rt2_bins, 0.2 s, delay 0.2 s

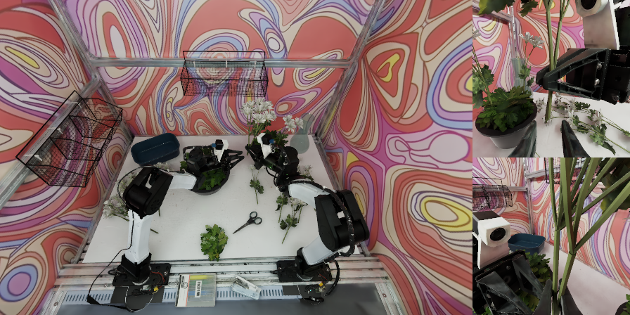R 410 -106 255, 65 76 2, 76 -65 -1, 4. L 403 -71 213, 21 -97 14, -98 -21 2, 27. Camera -145 -34 857, 64 -2 -77, -2 -100 1

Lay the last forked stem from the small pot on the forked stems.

0 128 128 128 128 128 128 249 130 120 129 128 128 128 181
